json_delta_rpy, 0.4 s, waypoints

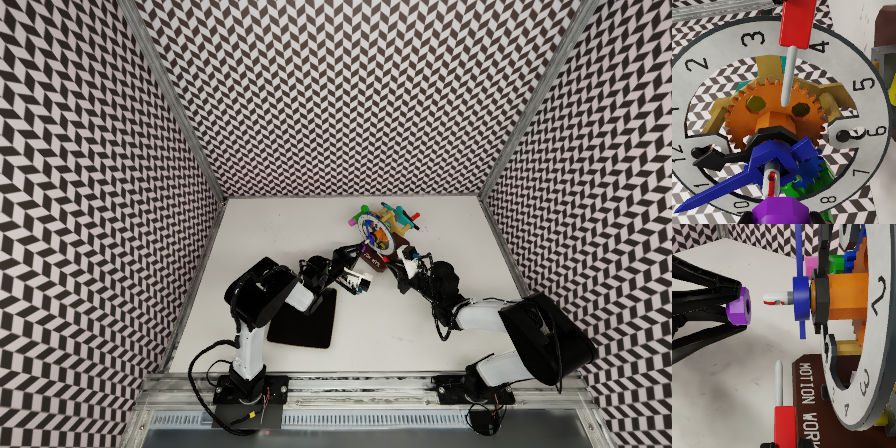R 327 -103 124, 71 66 -24, 68 -73 -2, 9. L 374 -5 139, 67 -74 0, 10 9 -99, 24. Camera -120 56 881, 63 1 -78, 0 -100 -2

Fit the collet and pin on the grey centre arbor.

{"right": {"position": {"x": 0.2, "y": 0.0, "z": 0.7}, "rotation": {"roll": -0.3, "pitch": 0.1, "yaw": 0.5}, "grip": 0.00}, "left": {"position": {"x": -0.1, "y": 0.4, "z": 2.5}, "rotation": {"roll": -0.9, "pitch": 0.1, "yaw": 0.7}, "grip": 0.00}}
